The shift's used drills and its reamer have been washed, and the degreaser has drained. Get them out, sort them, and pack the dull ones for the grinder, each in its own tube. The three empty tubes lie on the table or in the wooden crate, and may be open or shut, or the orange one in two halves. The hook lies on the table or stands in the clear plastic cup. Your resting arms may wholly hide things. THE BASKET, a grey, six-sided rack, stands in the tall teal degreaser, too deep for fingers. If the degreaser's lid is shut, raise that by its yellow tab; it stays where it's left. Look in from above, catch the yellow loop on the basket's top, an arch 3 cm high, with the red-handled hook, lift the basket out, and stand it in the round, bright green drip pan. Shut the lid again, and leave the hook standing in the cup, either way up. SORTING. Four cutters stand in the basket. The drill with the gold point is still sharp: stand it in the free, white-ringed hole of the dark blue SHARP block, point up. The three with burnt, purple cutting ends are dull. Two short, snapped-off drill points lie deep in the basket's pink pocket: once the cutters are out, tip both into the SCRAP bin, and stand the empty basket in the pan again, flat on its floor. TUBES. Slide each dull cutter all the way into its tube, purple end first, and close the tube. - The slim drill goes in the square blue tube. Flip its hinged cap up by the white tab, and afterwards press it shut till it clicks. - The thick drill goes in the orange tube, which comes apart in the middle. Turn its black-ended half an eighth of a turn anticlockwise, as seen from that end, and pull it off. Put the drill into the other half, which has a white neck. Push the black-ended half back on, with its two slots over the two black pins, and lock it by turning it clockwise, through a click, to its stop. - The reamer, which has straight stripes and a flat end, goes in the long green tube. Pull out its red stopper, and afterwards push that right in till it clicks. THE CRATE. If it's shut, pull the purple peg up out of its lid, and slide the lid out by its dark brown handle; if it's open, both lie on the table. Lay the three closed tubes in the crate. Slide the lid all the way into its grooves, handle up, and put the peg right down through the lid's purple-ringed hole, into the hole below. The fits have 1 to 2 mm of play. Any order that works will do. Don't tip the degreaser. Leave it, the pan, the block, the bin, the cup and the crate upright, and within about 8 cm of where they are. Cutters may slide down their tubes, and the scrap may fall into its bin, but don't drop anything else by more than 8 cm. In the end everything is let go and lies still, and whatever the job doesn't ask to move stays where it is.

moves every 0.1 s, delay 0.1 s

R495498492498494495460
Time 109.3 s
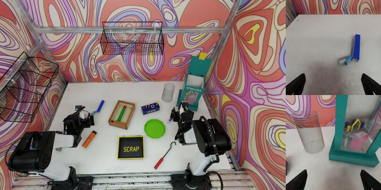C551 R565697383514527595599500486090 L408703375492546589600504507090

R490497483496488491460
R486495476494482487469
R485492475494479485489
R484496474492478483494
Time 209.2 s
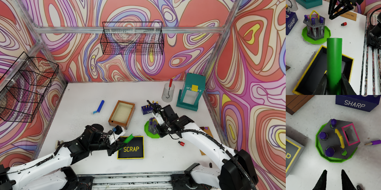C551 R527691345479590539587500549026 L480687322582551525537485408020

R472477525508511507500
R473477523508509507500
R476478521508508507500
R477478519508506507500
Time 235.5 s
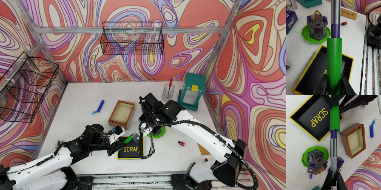C551 R503665334464590524430457557009 L480687322582552525537485408020

R502496501
R502496501
R502497501
R502498501
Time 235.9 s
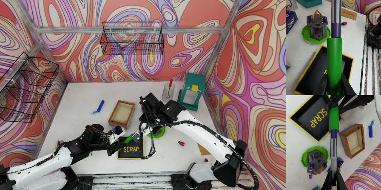C551 R503664334463590525430456557009 L480687322582552525537485408020

R502499501
hold
hold
hold
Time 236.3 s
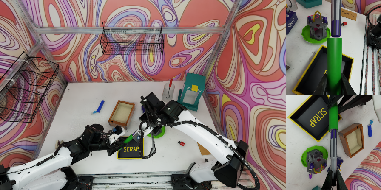C551 R503664335463590525431456557009 L480687322582551525537485408020

hold
R498502500
R497504499
R495506498
R494506498
R495504499
R496503498
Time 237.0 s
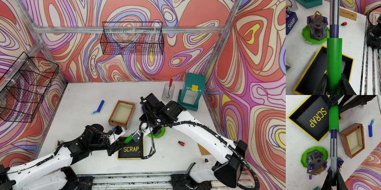C551 R503665335463589525431456557009 L480687322582552525537485408020

R497502498
R497501499
R498501499
R498501500
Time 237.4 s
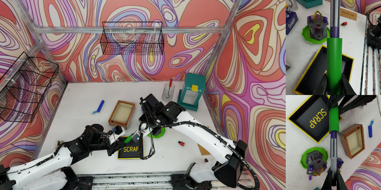C551 R502665334463589525431455557009 L480687322582551525537485408020

hold
hold
hold
hold
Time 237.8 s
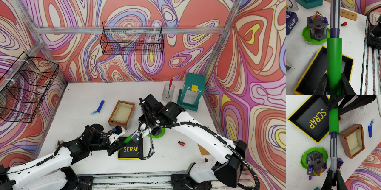C551 R502665334463589525431455557009 L480687322582551525537485408020

hold
hold
R497503499
R494505497
R491508495500499499491
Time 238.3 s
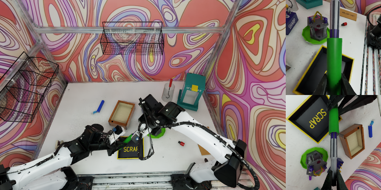C551 R501666334463589525431456557009 L480687322582551525537485408020

R490510494
R491510496
R492508497
R493507498
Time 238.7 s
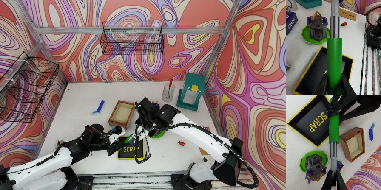C551 R498669332464590525430456556009 L480687322582551525537485408020

R494506497
R494507497
R494507497
R496505499
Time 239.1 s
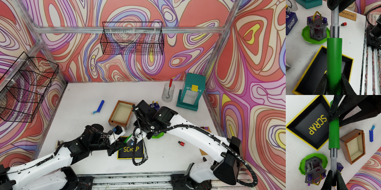C551 R496671331464590525430456556009 L480687322582551525537485408020

R498503500
hold
hold
hold
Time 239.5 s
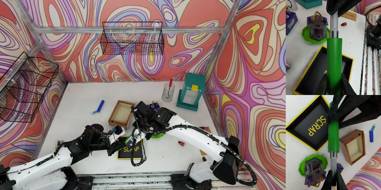C551 R495671331464590525430456557009 L480687322582551525537485408020

hold
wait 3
R500500500500500500514
R500500500500500500514
R500500500500500500512
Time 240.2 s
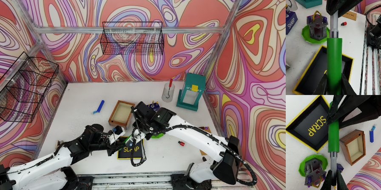C551 R495671331464590525430456557021 L480687322582552525537485408020

hold
hold
hold
R515490503498502501514
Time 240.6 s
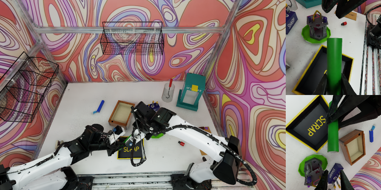C551 R495671331464590525430456557022 L480687322582552525537485408020

R529479506498503502514
R539488504494509506508
R541497499493513510500
R538511492490515513500
